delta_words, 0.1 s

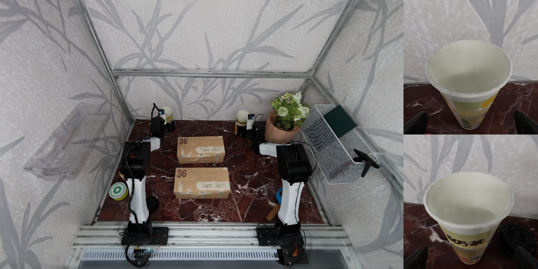R 283 754 726, -13 31 94, 99 -1 14, 93. L -223 748 755, 3 31 95, 100 0 -3, 93. Camera 879, 1 76 65, 100 -1 0

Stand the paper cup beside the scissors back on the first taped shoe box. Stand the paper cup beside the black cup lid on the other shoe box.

R left 4 down 3 away 17 tipnear 1 open 1 L left 3 down 8 away 17 tipnear 2 open 1
